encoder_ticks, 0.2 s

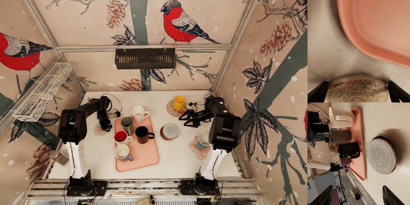R joints -14 111 85 -83 -55 -24, 329 -241 149, -1 85 -53, -1 -53 -85, 74. L joints -4 122 88 -57 -4 55, 387 289 14, -6 9 -99, -86 -50 0, 90. Camera -127 -65 877, 65 1 -76, -1 -100 -1
1894,3315,3012,1103,1421,1776,74,2003,3439,3046,1395,2003,2677,90

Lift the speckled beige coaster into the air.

1898,3311,3008,1110,1419,1783,75,2003,3439,3046,1395,2003,2677,87
